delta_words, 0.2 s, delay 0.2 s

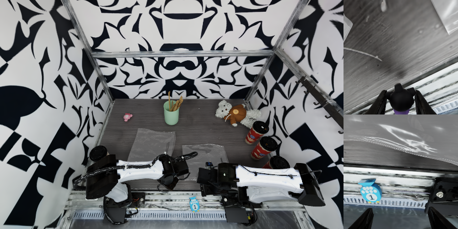R 189 801 154, -4 100 -4, 100 4 8, 71. L -23 849 201, 1 100 0, 81 0 -59, 36. Camera 895, 0 78 62, 100 0 0

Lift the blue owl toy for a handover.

R left 48 down 14 near 24 tipaway 2 ccw 1 tipright 1 open 1 L right 0 close 12
